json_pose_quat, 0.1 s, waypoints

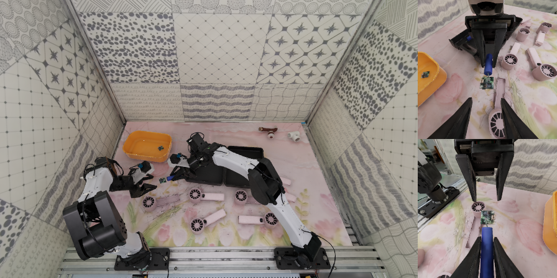R 301 208 112, -38 81 -44, 91 41 -4, 18. L 261 295 133, 34 -71 -62, -90 -44 1, 51. Camera -120 62 886, 64 -1 -77, -1 -100 1
{"right": {"position": [0.301, 0.208, 0.112], "rotation": [0.452, -0.471, -0.706, -0.273], "gripper": 0.018}, "left": {"position": [0.261, 0.295, 0.133], "rotation": [0.234, 0.766, -0.473, 0.367], "gripper": 0.051}}

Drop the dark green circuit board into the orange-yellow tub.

{"right": {"position": [0.300, 0.209, 0.121], "rotation": [0.452, -0.459, -0.710, -0.283], "gripper": 0.005}, "left": {"position": [0.263, 0.290, 0.139], "rotation": [0.244, 0.754, -0.477, 0.380], "gripper": 0.050}}
